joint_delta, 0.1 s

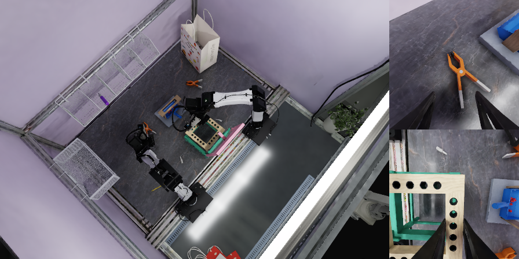R joints 41 102 87 -64 -16 -49, 250 -24 143, -3 34 -94, 100 3 -3, 28. L joints -2 111 62 -4 24 30, 450 213 35, 52 -44 -73, -65 -76 0, 66. Camera -11 290 1498, 18 -20 -96, -74 -67 0

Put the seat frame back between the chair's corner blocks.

R516498474538515532472 L500500500500500500518
